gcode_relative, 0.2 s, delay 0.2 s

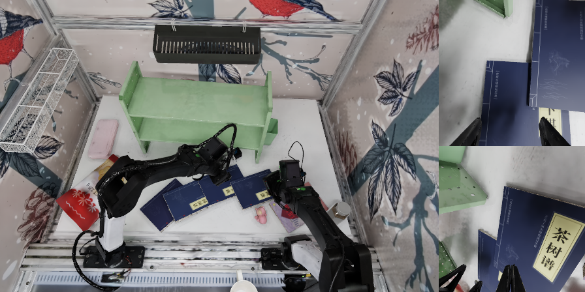R 260 -238 81, 54 26 -80, -68 -43 -60, 0. L 307 -75 68, 25 -46 -85, -88 -47 -1, 61. Camera -163 -42 978, 55 -1 -84, 1 -100 2

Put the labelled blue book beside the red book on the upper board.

T1 G91 G1 X-14.8 Y-7.0 Z-7.3 A2.7 B-0.7 C3.8 S0.0
T2 G91 G1 X5.1 Y-31.6 Z-3.0 A-2.3 B2.3 C-1.8 S60.1
